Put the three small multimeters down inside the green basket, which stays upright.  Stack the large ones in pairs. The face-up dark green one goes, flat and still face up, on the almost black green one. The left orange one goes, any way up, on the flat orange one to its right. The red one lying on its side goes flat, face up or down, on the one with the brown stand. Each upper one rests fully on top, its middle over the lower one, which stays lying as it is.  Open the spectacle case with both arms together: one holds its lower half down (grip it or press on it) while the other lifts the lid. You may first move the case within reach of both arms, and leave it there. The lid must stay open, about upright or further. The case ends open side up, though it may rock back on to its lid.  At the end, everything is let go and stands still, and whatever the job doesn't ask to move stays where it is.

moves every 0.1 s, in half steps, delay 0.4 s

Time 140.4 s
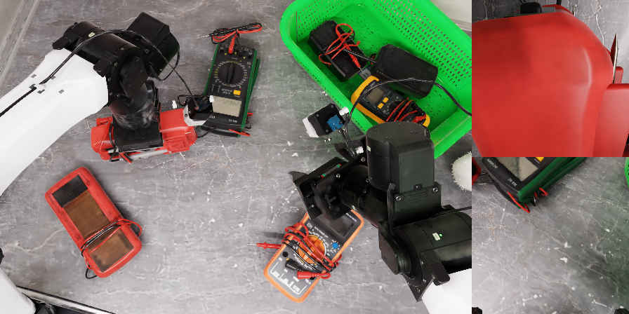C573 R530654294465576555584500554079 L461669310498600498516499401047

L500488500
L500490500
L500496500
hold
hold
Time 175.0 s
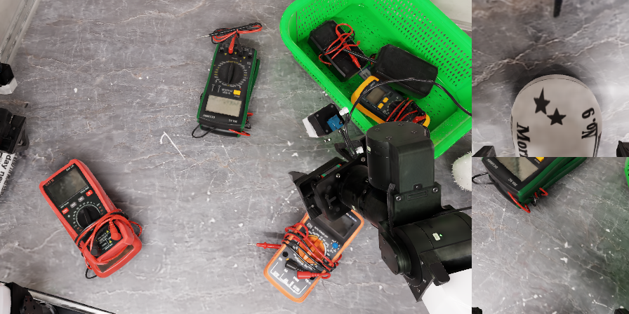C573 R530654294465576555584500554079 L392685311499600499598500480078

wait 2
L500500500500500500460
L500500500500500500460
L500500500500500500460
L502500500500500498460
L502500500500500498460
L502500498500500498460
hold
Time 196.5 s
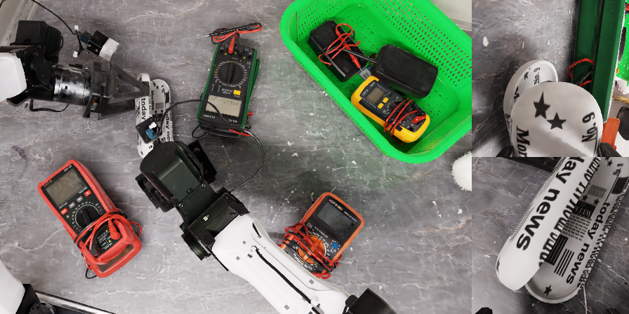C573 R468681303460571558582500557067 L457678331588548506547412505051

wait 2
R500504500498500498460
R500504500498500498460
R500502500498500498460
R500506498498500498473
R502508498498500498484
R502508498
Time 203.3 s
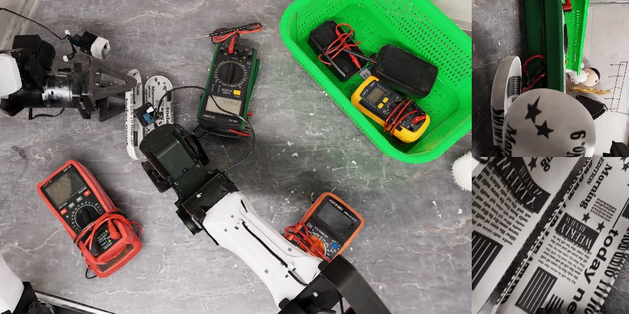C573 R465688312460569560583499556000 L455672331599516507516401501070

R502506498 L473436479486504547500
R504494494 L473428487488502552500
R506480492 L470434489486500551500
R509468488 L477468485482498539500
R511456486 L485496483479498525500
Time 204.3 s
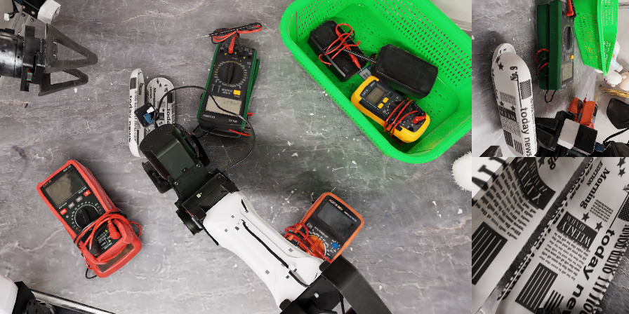C573 R466688311461571559583499556000 L440653331587549509549413498070

R492374500519500517500 L498508498494500502500
R479362511525500521530 L498506500
R471362523529500525529 L500506502
R465362528531500527515 L502506502
R463364532533500527500 L500508502
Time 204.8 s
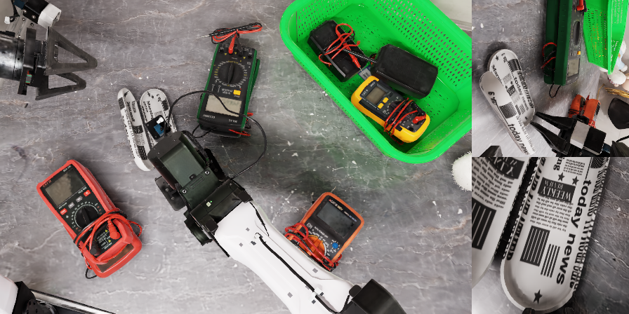C573 R474686302468580550582498557015 L440654330585552507552414503070

R465360528533500527500 L500506502
R465360530533500527500
R463360530533500529500
R460362534535500530500
R463360530533500529500
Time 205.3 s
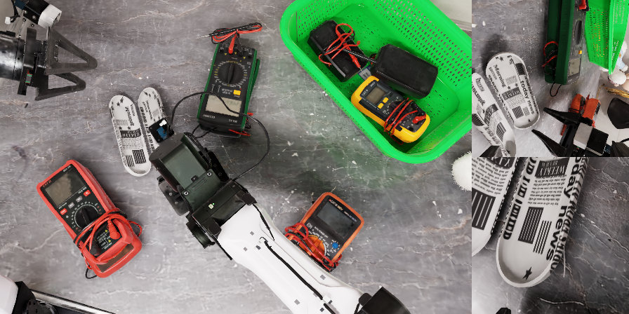C573 R477685299470583547582497557044 L440655330585552506552415504070

R463362530533500527500
R463362532535500528500
R460364534535500530500
R460366534535500530500
R465362532535500530500
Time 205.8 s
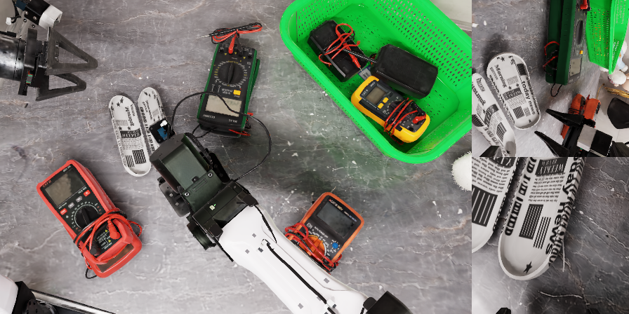C573 R477683298470583547583498556044 L440655330585552506552415504070

R462360534535500530500
R465362532533500527500
R469374529531500525500
R473380527529500523500
R475378525529500523500
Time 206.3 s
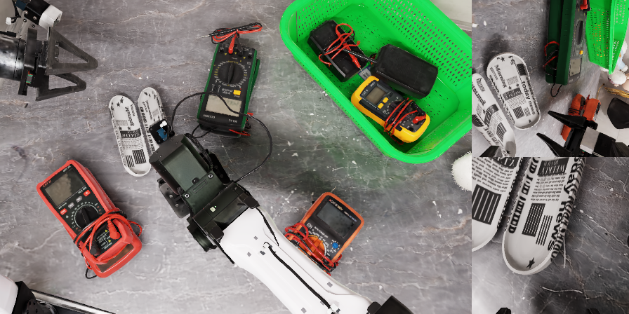C573 R477682298470583547582498557044 L440655330585552506552415504070

R475378523529500523500
R475386523527500523500
R475396525527500521500
R475402525525500521500
R475404525525500521500
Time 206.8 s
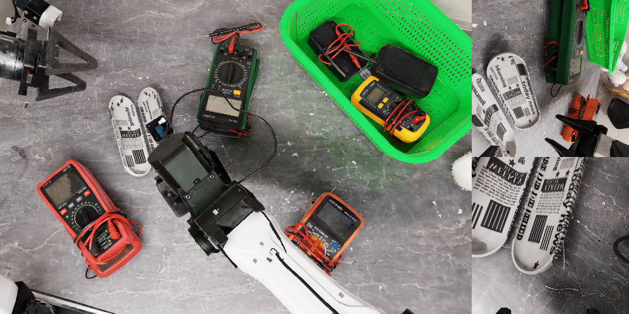C573 R477676298468581549582498557044 L440655330585552506552415504070

R473404525525500521500
R475408525525500519500
R477426523521500517500
R483452521515502513500
R489476518510502506500
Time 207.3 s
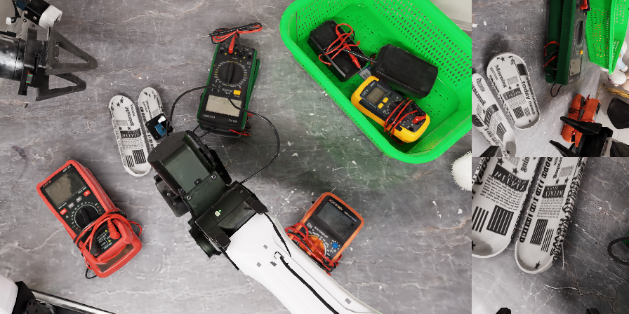C573 R476673298467579551582499557044 L440655330585552506552415504070

R493490512506502504500
R496494508
R496498504
hold
R500504500
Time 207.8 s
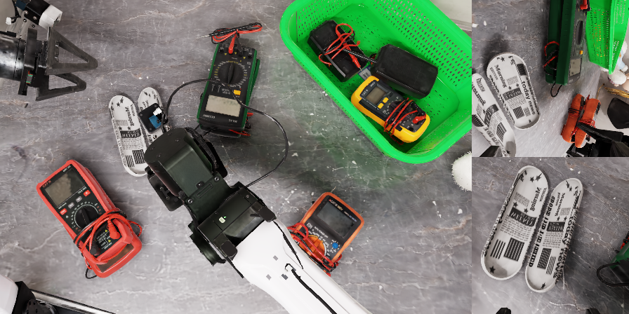C573 R474663300461572558582499557044 L440655330585552506552415504070

R500506500
R500506498
R500506498
R500506498
R500506500
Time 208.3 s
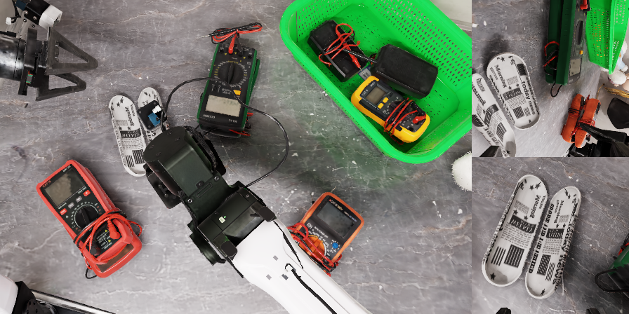C573 R473662301460570559583499556044 L440655330585552506552415504070

R500506500
R500506498
R500506498
R500506500
R500504500
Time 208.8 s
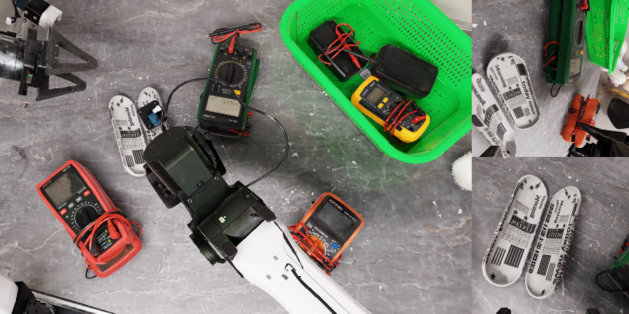C573 R473662301460570559583500556044 L440655330585552506552415504070

R500504500
R500504500
R500504500
R500504500
R500504500
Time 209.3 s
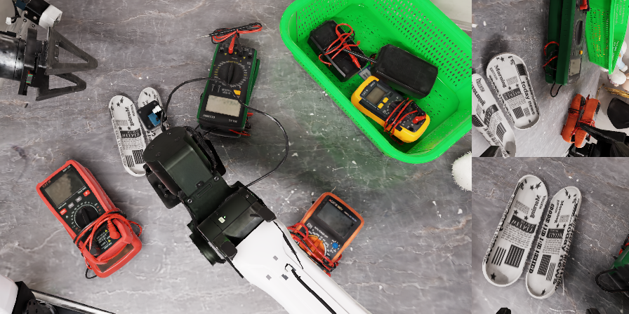C573 R473662301460570559583500556044 L440655330585552506552415504070

R500504500
R500504500
done
